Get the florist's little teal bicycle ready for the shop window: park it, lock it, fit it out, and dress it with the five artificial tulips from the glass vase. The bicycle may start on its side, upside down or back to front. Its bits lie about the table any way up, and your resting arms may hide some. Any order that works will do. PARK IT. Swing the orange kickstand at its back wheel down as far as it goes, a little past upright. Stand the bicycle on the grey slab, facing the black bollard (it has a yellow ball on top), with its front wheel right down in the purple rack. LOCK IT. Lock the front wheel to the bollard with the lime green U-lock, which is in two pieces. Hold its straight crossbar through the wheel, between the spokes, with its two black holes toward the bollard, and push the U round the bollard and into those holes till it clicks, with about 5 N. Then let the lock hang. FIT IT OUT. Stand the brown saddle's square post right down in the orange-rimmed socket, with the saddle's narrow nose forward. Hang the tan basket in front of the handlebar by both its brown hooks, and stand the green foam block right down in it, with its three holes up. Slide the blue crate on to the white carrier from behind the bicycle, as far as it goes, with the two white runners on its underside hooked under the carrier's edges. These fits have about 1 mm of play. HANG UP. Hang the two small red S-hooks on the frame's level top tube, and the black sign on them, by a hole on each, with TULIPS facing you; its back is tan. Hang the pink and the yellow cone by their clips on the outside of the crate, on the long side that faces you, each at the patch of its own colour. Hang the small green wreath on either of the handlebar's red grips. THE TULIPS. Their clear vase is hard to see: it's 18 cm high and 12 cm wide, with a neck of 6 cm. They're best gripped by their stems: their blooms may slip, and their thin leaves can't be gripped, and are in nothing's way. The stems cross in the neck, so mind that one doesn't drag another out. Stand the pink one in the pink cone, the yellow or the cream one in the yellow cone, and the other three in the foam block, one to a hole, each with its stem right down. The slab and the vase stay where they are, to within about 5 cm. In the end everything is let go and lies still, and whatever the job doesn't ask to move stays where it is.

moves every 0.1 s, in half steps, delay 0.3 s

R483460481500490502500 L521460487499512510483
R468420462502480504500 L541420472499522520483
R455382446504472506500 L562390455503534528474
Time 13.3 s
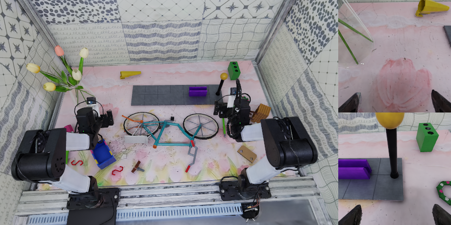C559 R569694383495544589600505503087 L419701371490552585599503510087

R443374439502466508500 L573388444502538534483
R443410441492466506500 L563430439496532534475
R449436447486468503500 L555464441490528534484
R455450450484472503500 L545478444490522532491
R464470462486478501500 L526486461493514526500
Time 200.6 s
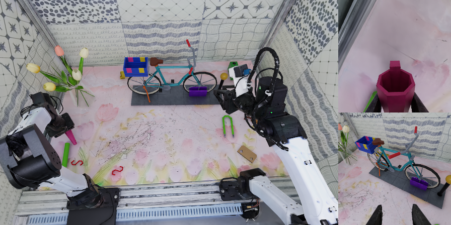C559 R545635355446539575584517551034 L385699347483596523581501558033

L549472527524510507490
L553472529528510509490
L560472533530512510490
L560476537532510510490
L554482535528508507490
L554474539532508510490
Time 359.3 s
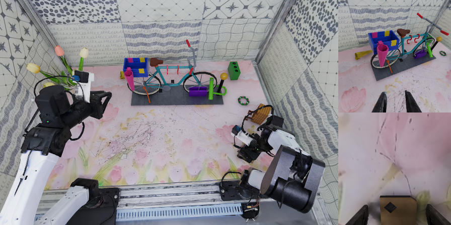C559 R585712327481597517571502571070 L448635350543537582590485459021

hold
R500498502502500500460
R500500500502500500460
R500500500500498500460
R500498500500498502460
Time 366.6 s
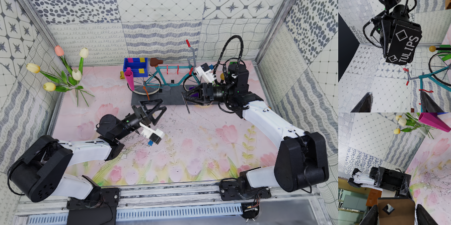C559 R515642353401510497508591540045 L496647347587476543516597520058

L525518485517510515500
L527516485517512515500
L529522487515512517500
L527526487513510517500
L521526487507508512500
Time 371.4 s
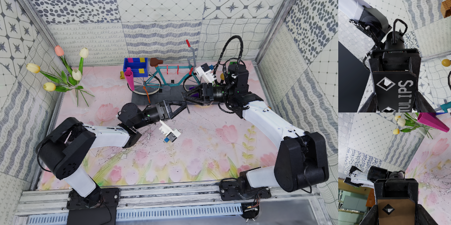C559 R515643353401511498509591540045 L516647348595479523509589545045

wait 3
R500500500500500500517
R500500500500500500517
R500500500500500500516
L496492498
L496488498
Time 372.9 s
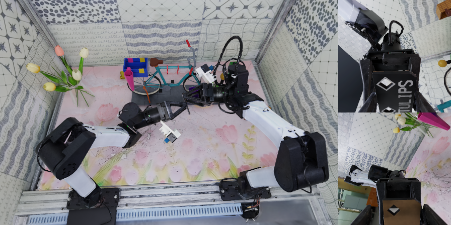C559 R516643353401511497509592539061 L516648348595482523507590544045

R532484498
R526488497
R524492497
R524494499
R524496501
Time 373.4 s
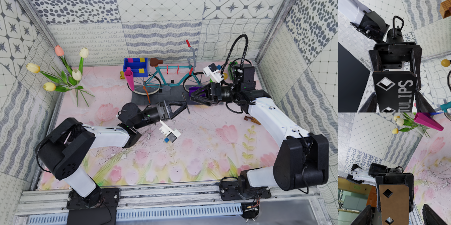C559 R522643353401511498509591540061 L516647348595480523508589545045

R522498503
R516500499
R510500499
R506496500
R506494502
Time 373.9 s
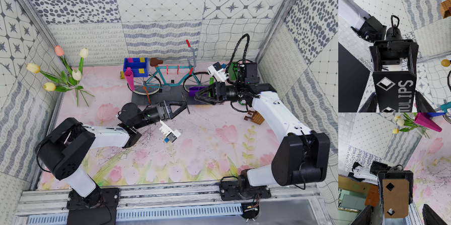C559 R526642353401512497510591541061 L516647348595480523508589545045

R506492506
R506492506
R506494506
R504496502
hold
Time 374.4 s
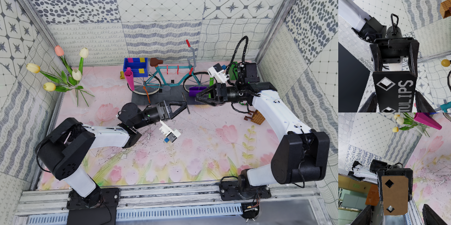C559 R526642352401512497509591541061 L516647348595480523508589545045

hold
hold
hold
hold
R506498502508510490500 L487514517486492501490
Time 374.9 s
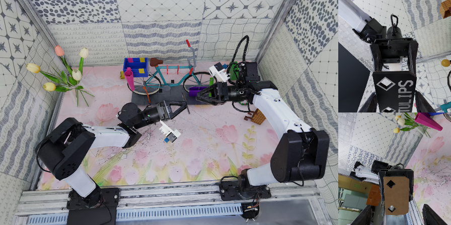C559 R527642353401511497508591540061 L516647348595480523508589545045

R514496503519518483500 L476524535474484505490
R522494503527526473500 L467534548462476506490
R524494501534530470500 L461538560456470508490
R526502503532532468500 L463542564454466508490
R526510507530534467500 L465546564451464510490
R527514511530534465500 L467546564451462510490
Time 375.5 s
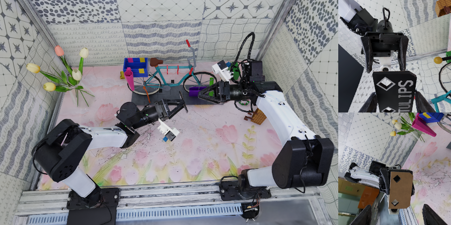C559 R529639353401516504516587547061 L513649351594484530505593536045

R529514514532536466500 L467544564451460510490
R531510516534536466500 L469534566455458510490
R531510516534536466500 L470526569458458508490
R533508518534536466500 L472520569460456508490
R533508518534538466500 L473522565460456508490
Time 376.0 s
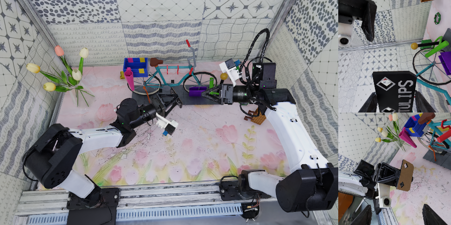C559 R533636352408530525539571558061 L507656360586500551494599510045

R533508518534536466500 L475522563461454510490
R531504516536536466500 L477524561461454510490
R535502520536538468500 L481524561463454510490
R535500520538538468500 L487532557463454510490
R539498522538538468500 L493546560463454514490
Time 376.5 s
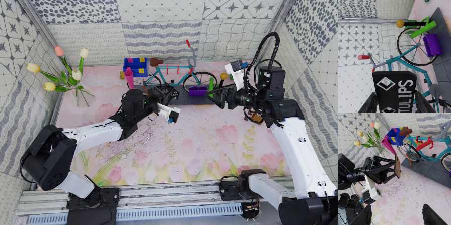C559 R538635352421539548562550561061 L502658371570518569490598484045

R539494522538540468500 L495556560463452516490
R533494522529532477500 L497558562465450518490
R525496521521524485500 L497554562467450518490
R521498521514518493500 L499552562471450519490
R513500517510512495500 L499552556475454519490
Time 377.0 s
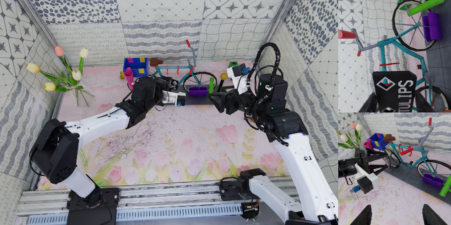C559 R542635352438541567578526557061 L501659382549535580492593464045

R509500512508510496500 L498552542479462517490
R507498510508508498500 L498550532483468517490
R506498506506506500500 L499544526485474515490
R504496504506504500500 L503536524489478513490
R500492502 L505532522492482510490
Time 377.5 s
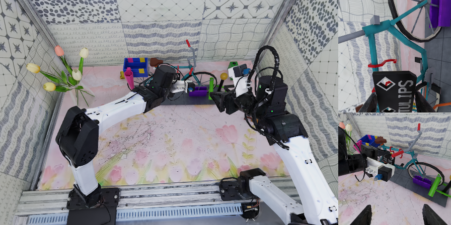C559 R544635354445540573583519553061 L503664393524549584496587450045

R500494500 L505532518493486510490
L507532518493486510490
L509530518493488510490
L511530519496488508490
L507528510496492508490
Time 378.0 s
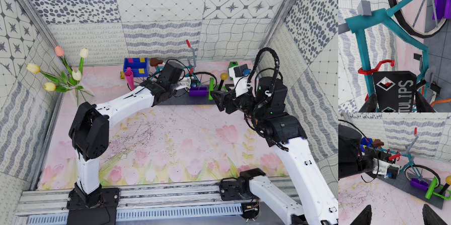C559 R545634355446538576584517551061 L503666397512554583497584446045

L506526506496494506490
L506522504498496506490
L508520504
L510520507
L510520505
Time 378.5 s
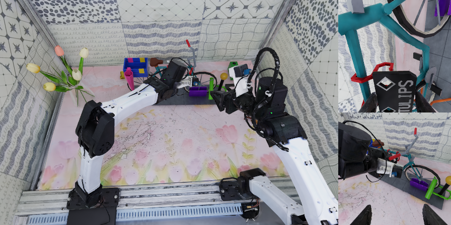C559 R545634355446538576584517551061 L503668398507556582497583444045

L510518505
L504512502
hold
L500496502
L500494502
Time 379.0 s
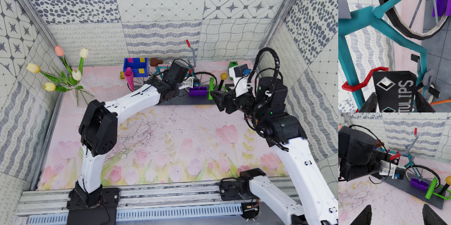C559 R545634355446538575584517551061 L504670399505557582496582443045

hold
hold
hold
hold
hold
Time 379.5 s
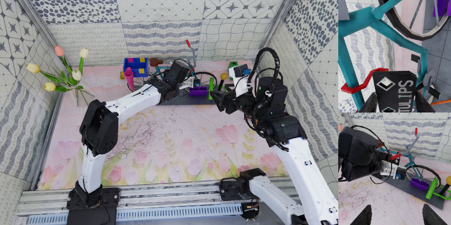C559 R545634355446538575584517552061 L504670399505556582496583444045

L500500502
hold
L500502502
L500502504
L500504504
L502504504
L502506504500498500490
L500506504
L500504504
L498504502
hold
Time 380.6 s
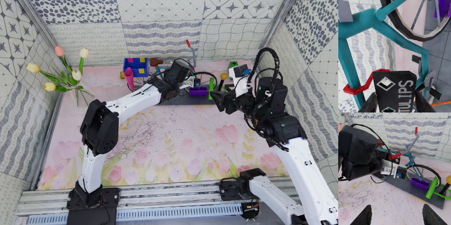C559 R545634355446538575584517552061 L504670400505556583497583444045

L498504500
L498504500
hold
hold
hold
hold
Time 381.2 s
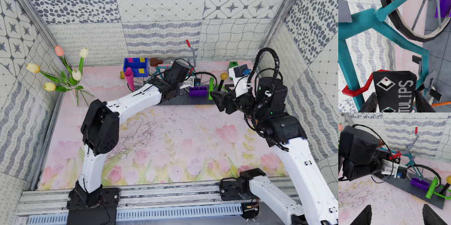C559 R545634355446538575584517552061 L504670400504556583497583444045

L500502502
hold
L500502504
L500502504
L500500506
L502498506
L502496506
L502496504
L502496506
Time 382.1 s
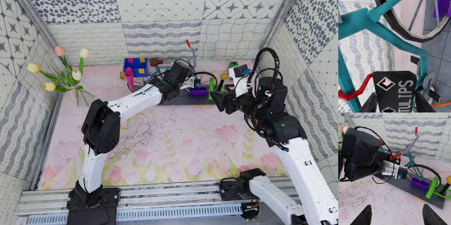C559 R545634355446538575584517552061 L504672400504557582497582444045

L502496506
L502498506
L502500506
L500500508
L500498508
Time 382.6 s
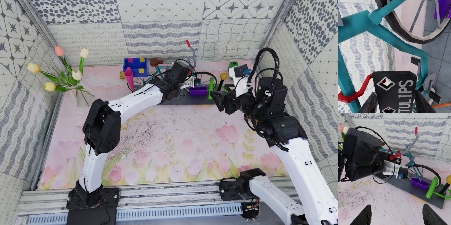C559 R545634355446538575584517552061 L505672400504556583497583444045

L500498508
L500500506
L500498506
L500498504
L500498504
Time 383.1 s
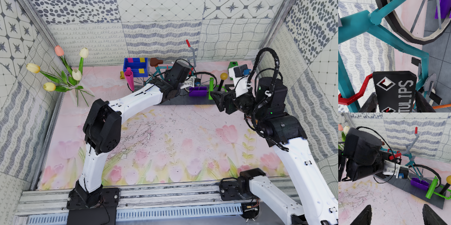C559 R545634355446538575584517552061 L505672401504556583497583444045

hold
hold
hold
hold
hold
hold
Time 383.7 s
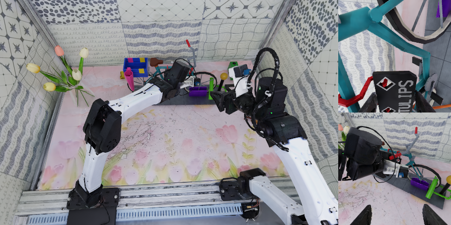C559 R545634355446538575584517552061 L505672401503556583497583444045

hold
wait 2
L500500502502500498490
L498500504506500498490
L496502504506500500490
L494506502506500500490
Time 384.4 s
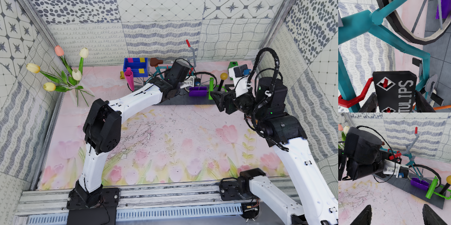C559 R545634355446538575584517552061 L505672402504556583497583444045

L490510499506498502490
L488508499508498502490
L488504499512498503490
L488500501516496503490
L488494501520496501490
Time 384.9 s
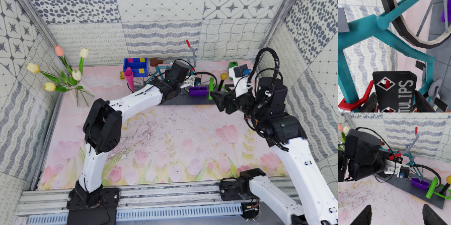C559 R545634355446538575584517552061 L506672403506553585498585447045

L488492499520496501490
L490494495520496501490
L490494492518498501490
L488496491516498501490
L488496491516498503490
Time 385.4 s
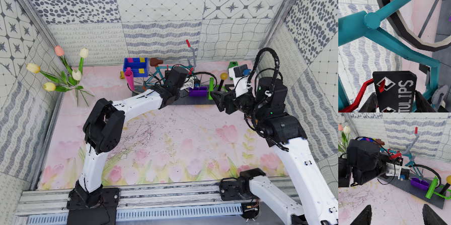C559 R545634355446538575584517552061 L505674405505544590498590456045

L489498489516498503490
L491498490516498503490
L491498490516498503490
L492498492516498501490
L494498492518498501490
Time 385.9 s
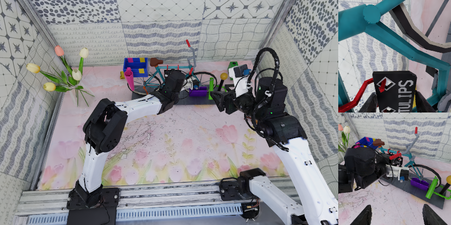C559 R545634355446538575584517552061 L505674406505533594499594467045

L496498494518496501490
L496502494520496501490
L496508494518496501490
L496510492512498501490
L499506490508498500490
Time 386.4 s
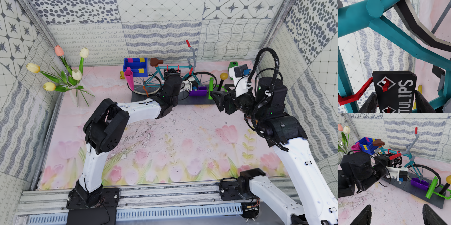C559 R545634355446538575584517552061 L504673406506523597499597477045

L499504490
L499506490
L497512488
L499514490
L500510492
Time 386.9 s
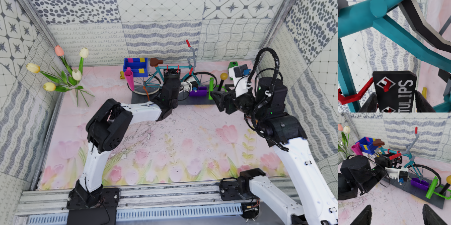C559 R545634355446538575584517552061 L504673407506516599500599484045

L500504496
hold
hold
hold
hold
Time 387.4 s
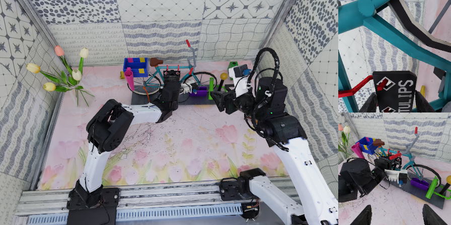C559 R545634355446538575584517552061 L504674405505516599499599484045

L500500500500500500520
L500500500500500500520
L500500500500500500519
hold
hold
hold
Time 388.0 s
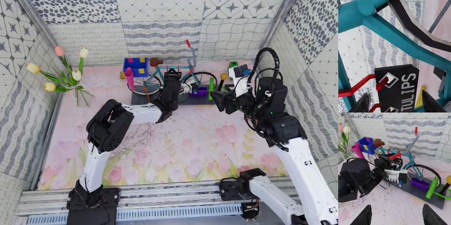C559 R545634355446538575584517552061 L504674405504516599499599484064

hold
L500500492
L499498482
L499494472
L500482468
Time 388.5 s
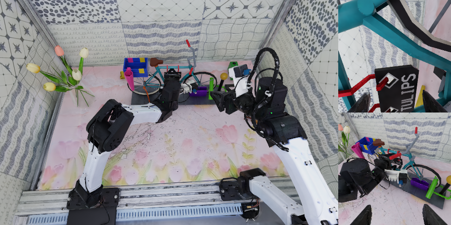C559 R545634355446538575584517552061 L504674405504516599499599484064

L500472468
L498472468
L497472472
L497474474
L495468478
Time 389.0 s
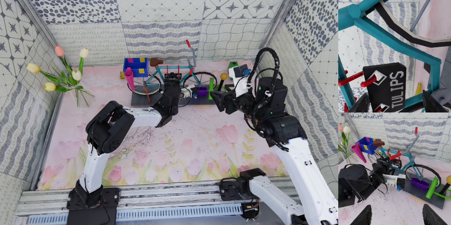C559 R545634355446538575584517552061 L504676401504516599498599484065

L493456480504498494500
L495450482504498494500
L495450486504498492500
L497454490504498492500
L494462494504498494500
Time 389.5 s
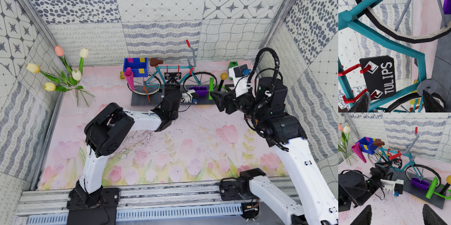C559 R545634355446538575584517552061 L504679396505519598495598482065

L494466496502498494500
L494466498502498494500
L496464498504498494500
L496466498504500494500
L498476500
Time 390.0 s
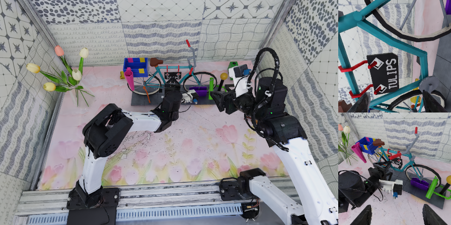C559 R545634355446538575584517552061 L504677395504518598496598482065

L500490500
hold
L500508500
L502508500
L500506500
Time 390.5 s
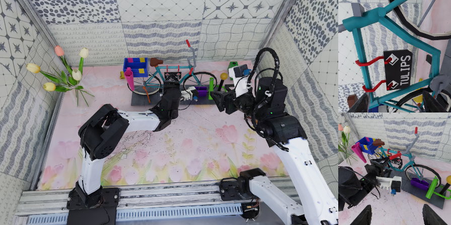C559 R545634355446538575584517552061 L503672394504516599499599484065

L502506500
L502506500
L502506500
L502506500
L502506500
L500504500
L484504497499492486500
L468502492497484472500
L453500486498478458500
L441488483501474450500
L433478481505470446495
L429472480507470442495
L427480478507470442500
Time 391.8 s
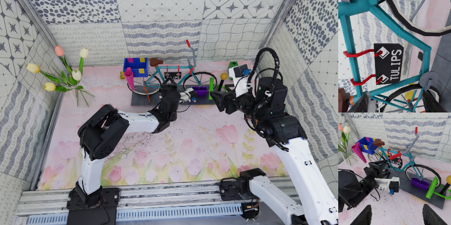C559 R545634355446538575584517552061 L500676392501519598509598481065

L423484478507470440500
L421488478507470440500
L421488476507470440500
L423490476507472440500
L423494476507472440500
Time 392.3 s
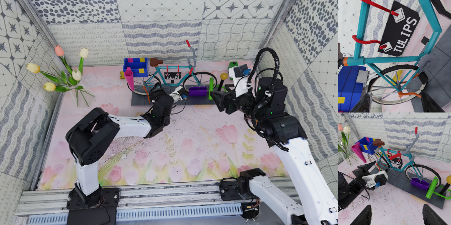C559 R545634355446538575584517552061 L490676386493520598541590484060

L423500476507472440500
L423504476505472442500
L425506476505474442500
L427506476505474442500
L429508478505476442500
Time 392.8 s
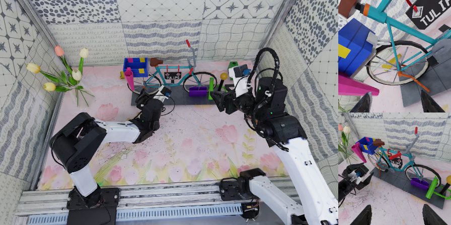C559 R545634355446538575584517552062 L477677380486523596571570494060

L433510481505478442500
L437514485505480442500
L441516485505480444500
L444516489503480444500
L446516491503482444500
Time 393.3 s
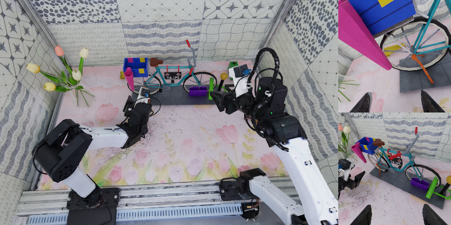C559 R545634355446538575584517552062 L464679375480527594590543507060

L448516495503482442500
L450520495501482444500
L454522500501482444500
L456522504499484444500
L458522508499484444500
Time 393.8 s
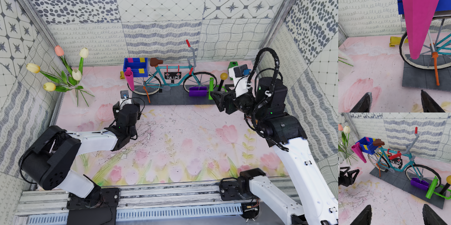C559 R545634355446538575584517552062 L452683373477532592597510521060

L461522510499484446500
L467522516499484446500
L469522518497484446500
L471522527497484446500
L474522535495484446500
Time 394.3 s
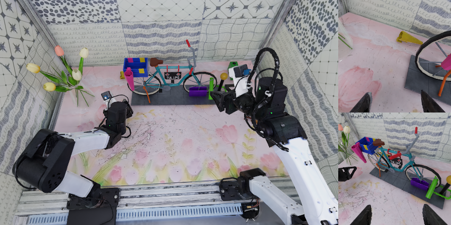C559 R545634355446538575584517552062 L443686375478540589592477533060

L482518547495484446500
L485520551495484446500
L487522555493484446500
L487524559491484447500
L491522566491482447500
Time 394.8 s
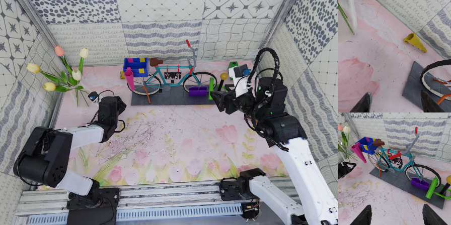C559 R545634355446538575584517552062 L436689380481548586574449544060

L494520570489482447500
L498522576487482447500
L498524580485482447500
L500526582485480449500
L504528582482480451500
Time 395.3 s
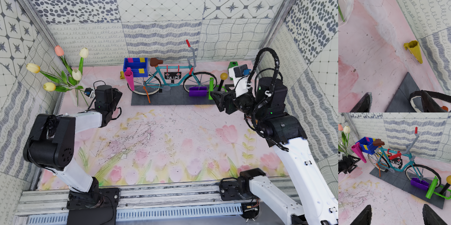C559 R545634355446538575584517552062 L433691393488556582548431554060

L503526558484486463500
L505526558482486465500
L503526556482486467500
L503524564482486469500
L501526554483488473500
